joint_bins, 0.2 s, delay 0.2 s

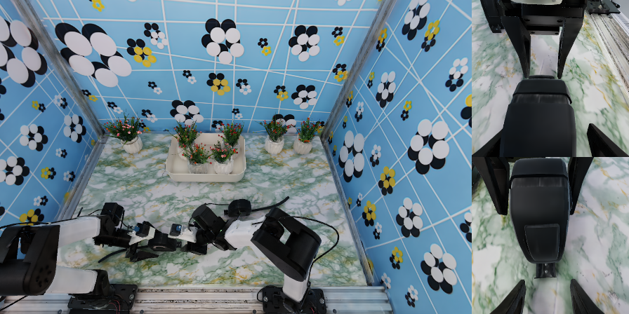R joints 56 103 43 11 -25 -25, 170 71 26, -1 74 -68, 100 0 0, 46. L joints 2 82 23 -34 59 92, 156 164 41, 0 -86 -51, -100 -2 3, 75. Camera -101 -96 873, 62 -1 -78, 2 -100 3

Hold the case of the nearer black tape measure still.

128 128 128 128 128 128 125 128 128 127 129 128 128 208
